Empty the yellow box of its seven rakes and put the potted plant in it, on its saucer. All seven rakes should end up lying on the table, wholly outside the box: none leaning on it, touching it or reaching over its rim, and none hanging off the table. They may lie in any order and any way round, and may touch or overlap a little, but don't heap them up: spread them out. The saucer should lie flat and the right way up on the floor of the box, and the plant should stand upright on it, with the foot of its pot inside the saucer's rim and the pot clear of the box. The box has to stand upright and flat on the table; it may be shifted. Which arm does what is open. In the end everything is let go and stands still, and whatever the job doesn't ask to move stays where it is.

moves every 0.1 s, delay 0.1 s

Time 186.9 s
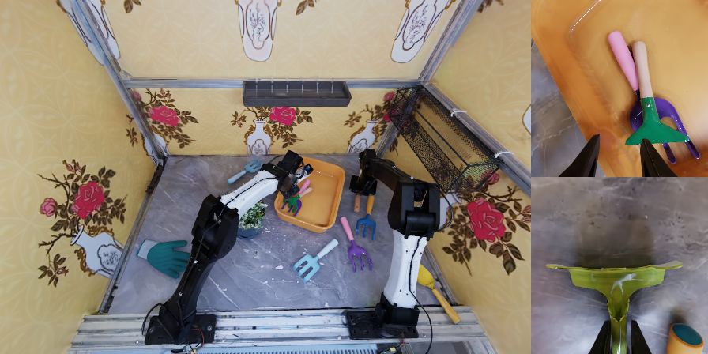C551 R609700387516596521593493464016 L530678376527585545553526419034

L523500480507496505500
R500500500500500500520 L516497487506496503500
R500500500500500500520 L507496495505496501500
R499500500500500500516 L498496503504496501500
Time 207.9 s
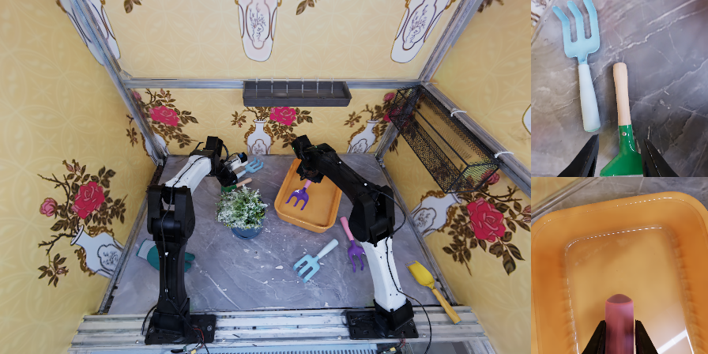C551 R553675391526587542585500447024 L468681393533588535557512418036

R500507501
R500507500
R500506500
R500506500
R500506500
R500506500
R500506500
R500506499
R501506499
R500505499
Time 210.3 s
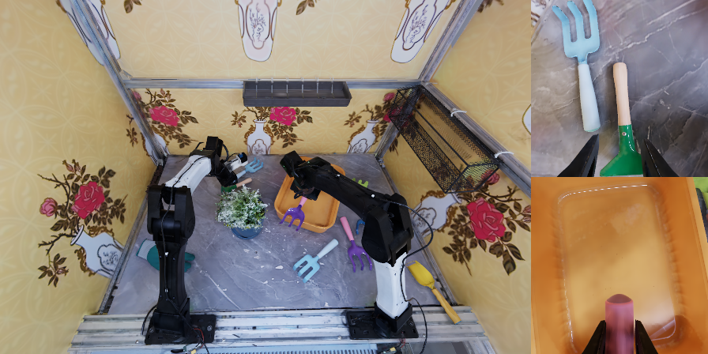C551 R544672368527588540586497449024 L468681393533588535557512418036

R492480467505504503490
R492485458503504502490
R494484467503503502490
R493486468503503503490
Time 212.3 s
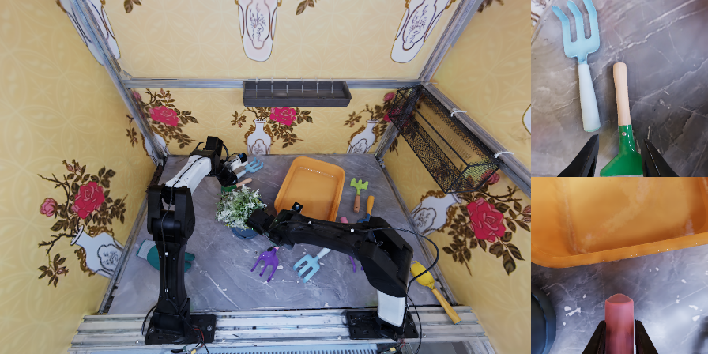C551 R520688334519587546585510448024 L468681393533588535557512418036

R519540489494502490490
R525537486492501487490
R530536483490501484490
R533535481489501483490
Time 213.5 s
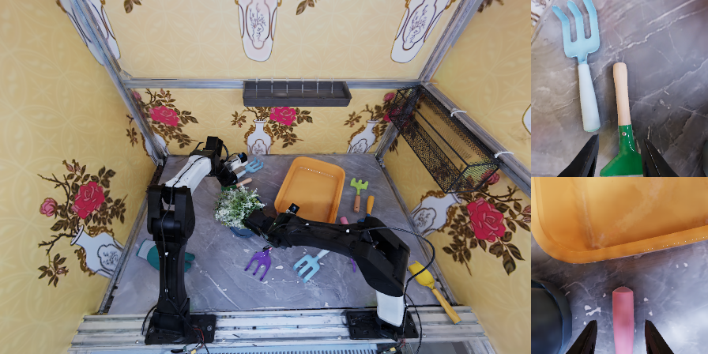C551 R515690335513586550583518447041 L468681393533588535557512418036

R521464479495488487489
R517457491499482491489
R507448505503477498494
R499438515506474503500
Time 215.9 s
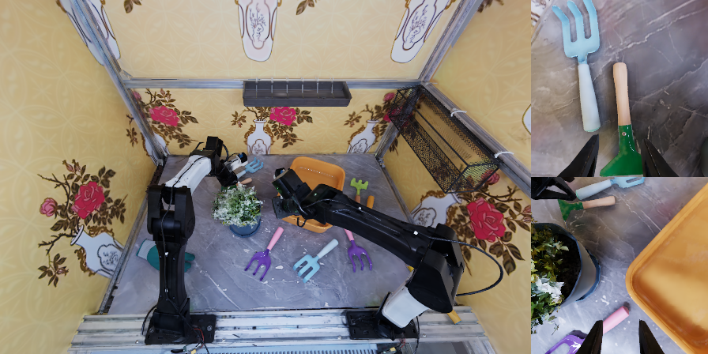C551 R513659347474582551592505539031 L468681393533588535557512418036

R472485512506479507500
R474483511507482507500
R474480513507483508500
R477479512507486508500
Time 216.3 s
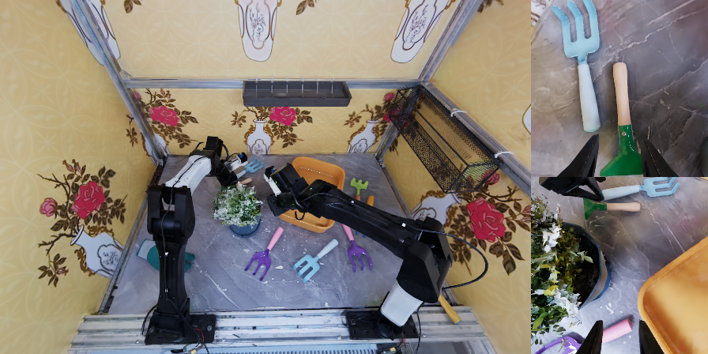C551 R507661351463581546581504558031 L468681393533588535557512418036

R480480510507488508500
R483481509507489508500
R483483509506489508500
R484483509506490508500
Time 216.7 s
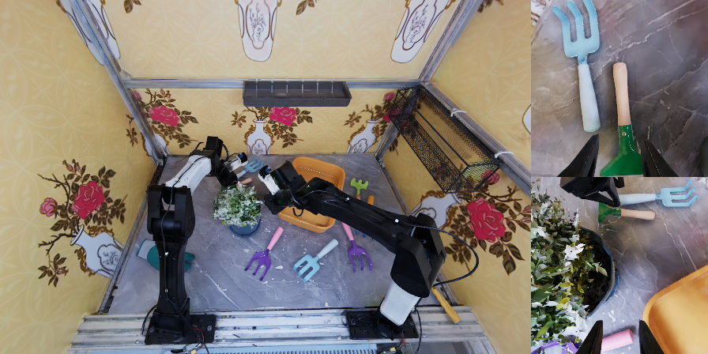C551 R504661352458580543576504565031 L468681393533588535557512418036

R483484509506490508500
R485482508506492508500
R487479507506494508500
R489477507505496508500
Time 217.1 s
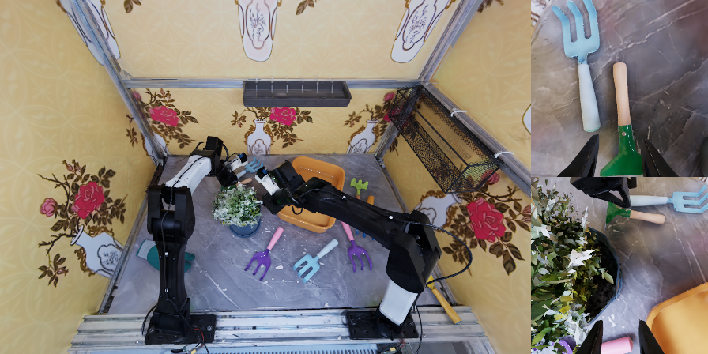C551 R502663353454580540570504571031 L468681393533588535557512418036

R490477507505498507500
R491477507505499507500
R492479506505499507500
R494482504504499506500
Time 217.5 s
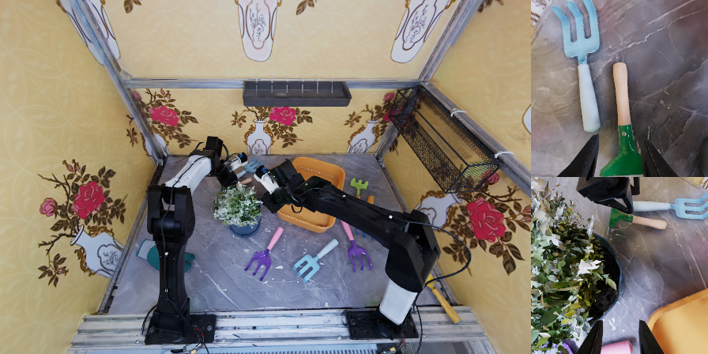C551 R500661354452578540569505573031 L468681393533588535557512418036

R496486503503499505500
R498488501502500503500
R499490500
R500491500
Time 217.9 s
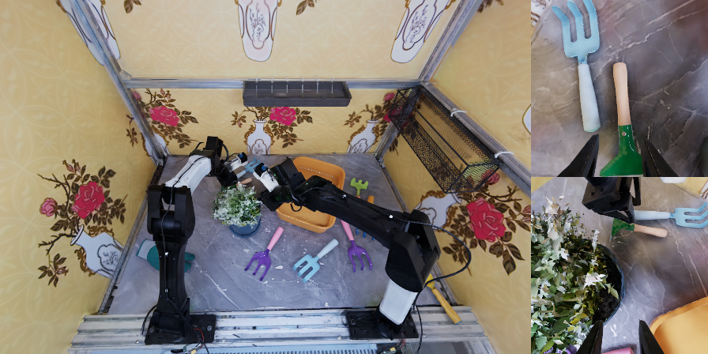C551 R499660355449576541568506573031 L468681393533588535557512418036

R501493499
R501494499
R501495499
R501497499
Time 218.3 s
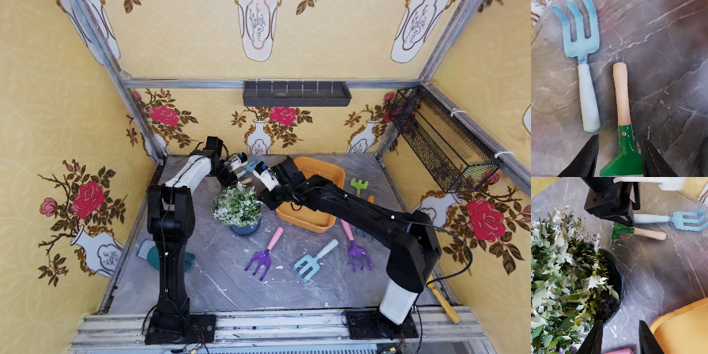C551 R499658355448575542568506573031 L468681393533588535557512418036

hold
R501502499
R501502499
R501502499
R501502499
R501502499
R501502499
R501502499
R501502499
hold
R491505508500498500500
R482508516500497500500
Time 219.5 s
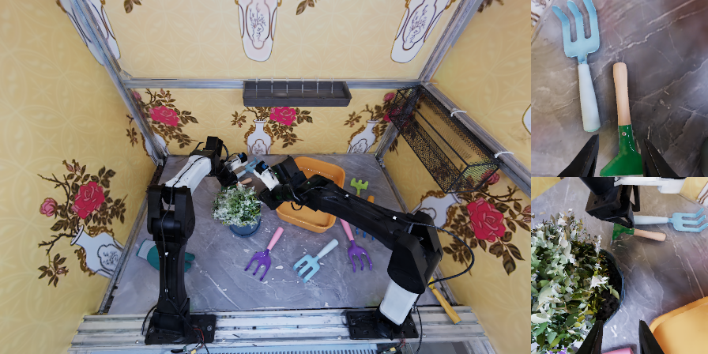C551 R499657355448574542568506573031 L468681393533588535557512418036

R473518522500496500500
R470537523498495498500
R479543514497495497500
R483543511497496497500
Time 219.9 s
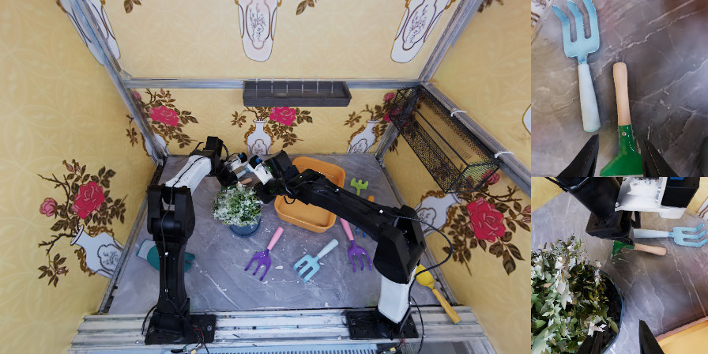C551 R493661361447574542567506574031 L468681393533588535557512418036

R483535511499497499500
R482530512501497501500
R483530512501497501500
R487525508
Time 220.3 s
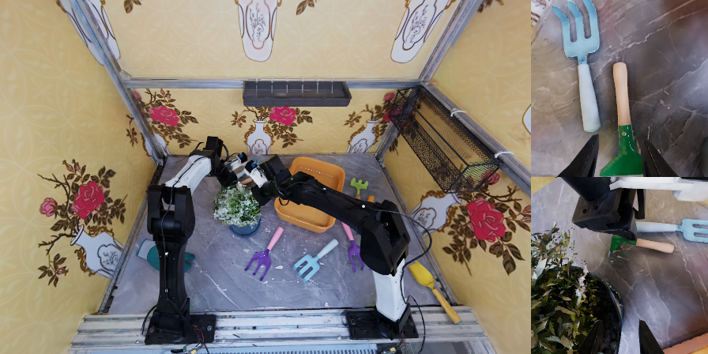C551 R490666364448575541566506575031 L468681393533588535557512418036

R490519505
R491515503
R492513503
R493514502
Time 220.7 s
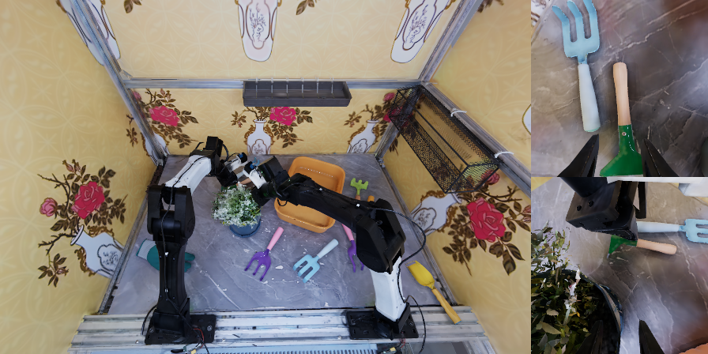C551 R489668365447574541566506575031 L468681393533588535557512418036

R493514502
R494514501499498499469
R496510500499499499469
R498504500500499500489
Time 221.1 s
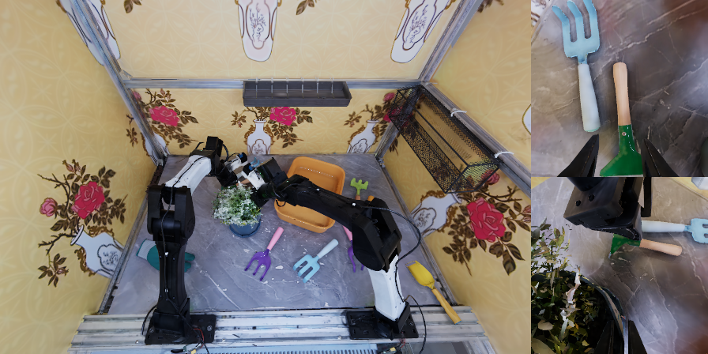C551 R487671365446574540564506577008 L468681393533588535557512418036

R501504500500501499492
R501504500500501499492
R501504500500501499492
R501495500
R501487499
R502474498
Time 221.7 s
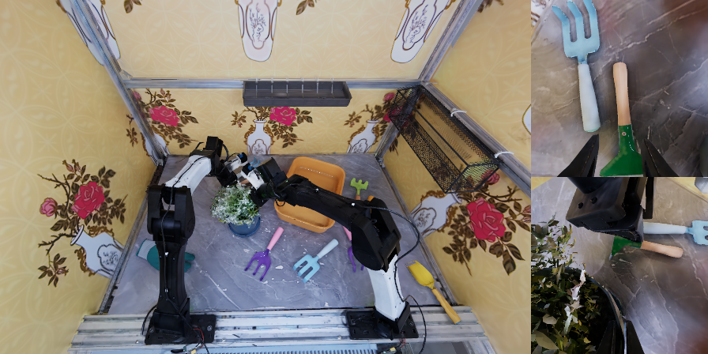C551 R487671365446574540564506577008 L468681393533588535557512418036

R504461496
R510450490
R513439486501500503492
R509441488503500506492
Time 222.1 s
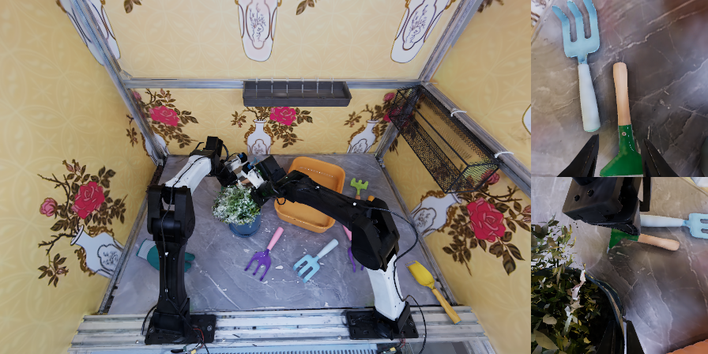C551 R490670364451579537565504576008 L468681393533588535557512418036

R505441491504499507492
R501442496506499509492
R498444499507500510492
R497445500507500511493
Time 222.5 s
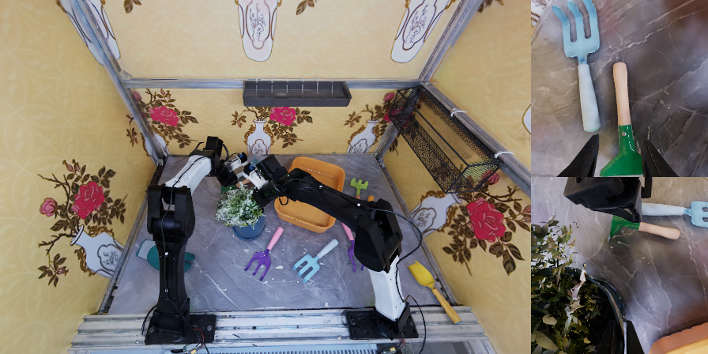C551 R492669361454582534565504576008 L468681393533588535557512418036

R496444501507500511493
R496446501507500511492
R496453501506500510492
R496468499504500507493
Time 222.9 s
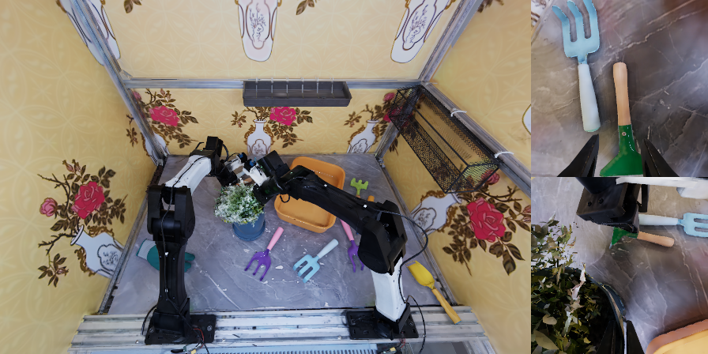C551 R492661361451579538565504576008 L468681393533588535557512418036

R497486500501500504492
R498502501
R499510501
R499511501
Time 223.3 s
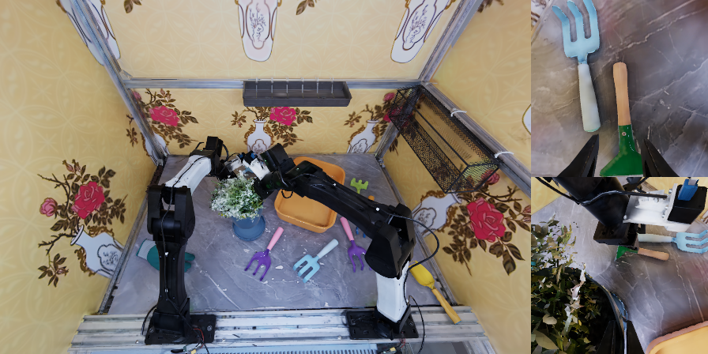C551 R491652361446574540564505577008 L468681393533588535557512418036

R499511501
R500510501
R500510501
R500510501
R500510501
R500509501
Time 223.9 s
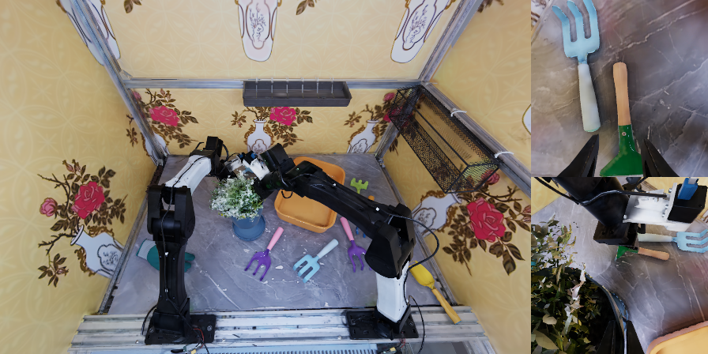C551 R491653361446574540564505577008 L468681393533588535557512418036

R500508501
R500505500
R500502500
hold
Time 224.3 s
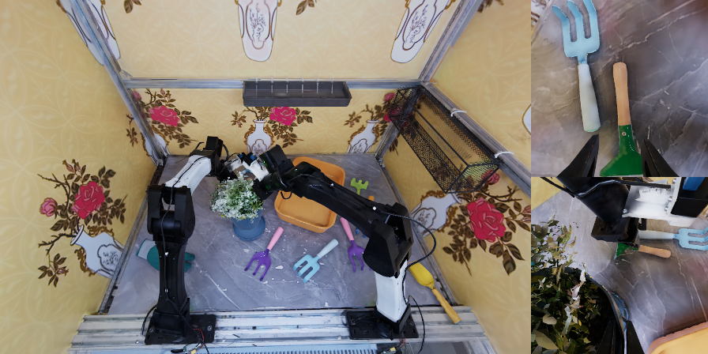C551 R491655361447575539564506576008 L468681393533588535557512418036

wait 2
R507498495
R514495490
R526494482 L500492495499499500490
R536484476 L500483490498497499490
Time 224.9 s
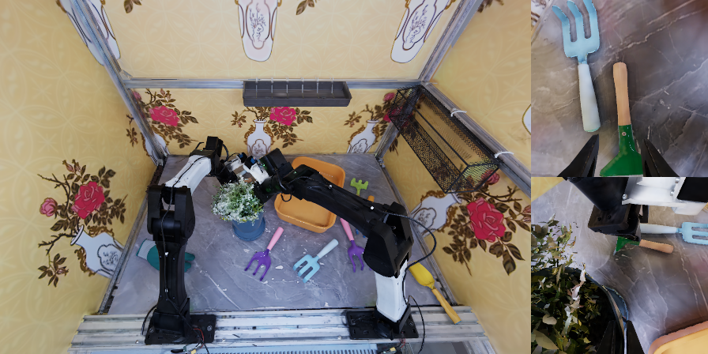C551 R492660360449578537564506576008 L468681392533588535557512418034

R533470480505499504493 L500480488497497499494
R531463483507499507493 L499474476496495498500
R529466483508498507493 L498466466496494498500
R527476482506497505493 L498465464497494497500
